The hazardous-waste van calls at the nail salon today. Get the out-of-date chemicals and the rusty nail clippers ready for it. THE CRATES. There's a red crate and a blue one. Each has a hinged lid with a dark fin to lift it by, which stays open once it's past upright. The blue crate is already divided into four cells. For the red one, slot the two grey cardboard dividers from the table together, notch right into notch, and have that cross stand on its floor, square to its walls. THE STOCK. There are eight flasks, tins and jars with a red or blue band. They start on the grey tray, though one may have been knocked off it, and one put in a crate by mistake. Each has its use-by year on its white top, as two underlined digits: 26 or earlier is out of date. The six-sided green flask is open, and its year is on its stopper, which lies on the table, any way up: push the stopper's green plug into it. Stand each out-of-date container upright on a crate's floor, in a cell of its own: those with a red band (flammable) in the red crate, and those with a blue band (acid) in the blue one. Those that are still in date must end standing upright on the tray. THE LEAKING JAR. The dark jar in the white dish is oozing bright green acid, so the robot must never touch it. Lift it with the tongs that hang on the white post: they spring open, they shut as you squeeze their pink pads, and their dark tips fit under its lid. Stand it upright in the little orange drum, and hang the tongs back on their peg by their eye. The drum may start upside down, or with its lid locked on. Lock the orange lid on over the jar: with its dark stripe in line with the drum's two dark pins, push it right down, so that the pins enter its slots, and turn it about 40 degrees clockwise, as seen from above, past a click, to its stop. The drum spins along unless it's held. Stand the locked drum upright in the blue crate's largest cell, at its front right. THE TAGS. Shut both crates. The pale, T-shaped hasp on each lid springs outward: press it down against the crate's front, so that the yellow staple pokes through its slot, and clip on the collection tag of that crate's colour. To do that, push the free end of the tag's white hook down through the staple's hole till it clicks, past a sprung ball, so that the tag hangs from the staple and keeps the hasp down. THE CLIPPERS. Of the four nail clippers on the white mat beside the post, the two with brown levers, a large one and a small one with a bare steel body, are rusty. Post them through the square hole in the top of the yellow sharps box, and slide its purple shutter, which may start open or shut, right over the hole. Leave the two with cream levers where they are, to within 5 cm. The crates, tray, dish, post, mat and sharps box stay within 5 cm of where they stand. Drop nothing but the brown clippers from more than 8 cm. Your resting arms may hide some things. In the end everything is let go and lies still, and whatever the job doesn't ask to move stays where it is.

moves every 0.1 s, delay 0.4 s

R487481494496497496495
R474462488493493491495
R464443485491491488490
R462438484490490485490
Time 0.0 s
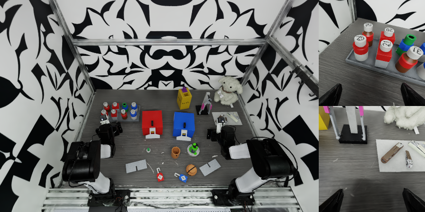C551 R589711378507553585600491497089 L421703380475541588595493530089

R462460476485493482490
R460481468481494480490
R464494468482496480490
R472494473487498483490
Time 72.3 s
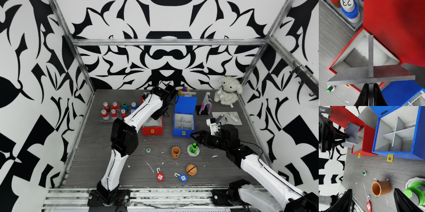C551 R544682348429550550563577512062 L492685384480594529571494570005

L490508494495498505500
L492507494496499505500
L494504496498499503500
L497501498
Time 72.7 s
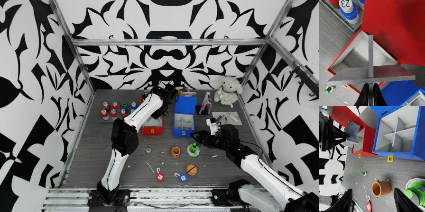C551 R544682348429550550563577512062 L492685384480594529571494570005

L498500499
L499500499
hold
hold
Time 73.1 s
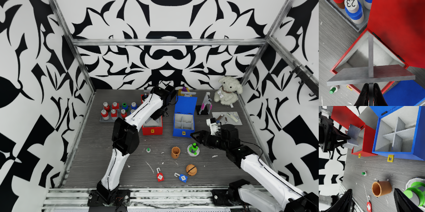C551 R544682348429550550563577512062 L490687383476594525571499571005

hold
hold
hold
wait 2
L502501500501501499500
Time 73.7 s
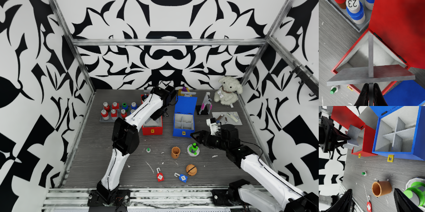C551 R544682348429550550563577512062 L489687383475594525570500571005

L503504500502502498500
L503514501502502498500
L505518503504502497500
L506513505505508496500
L506507507505515495500
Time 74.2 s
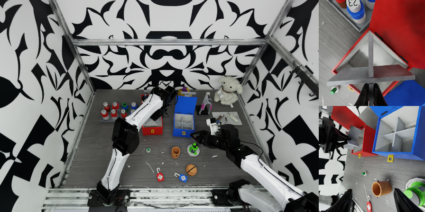C551 R544682348429550550563577512062 L489689382474594524570501571005

L507499509506520495500
L508495510506524494500
L508495509505525494500
L508497508504526494500
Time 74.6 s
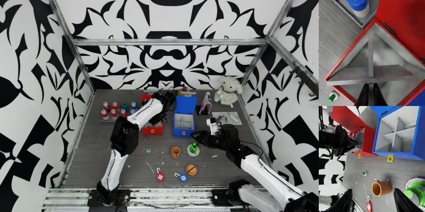C551 R544682348429550550563577512062 L488698380473594522572505569005

L508498508504527495500
L507498508503527496500
L506498507503527497500
L504499507503527497500
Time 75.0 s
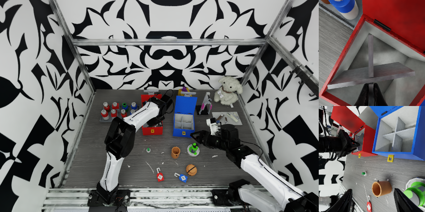C551 R544682348429550550563577512062 L487701380479594528584503554005

L503500505503527497500
L502500505503526497500
L502497505502520498500
L502498505502517498500
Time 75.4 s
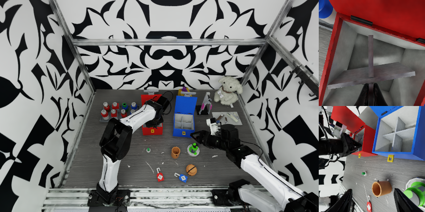C551 R544682348429550550563577512062 L487703380488594531594501533005

L501499504502515499500
L500502502502515499500
L501499502502512498500
L501497501501508498500
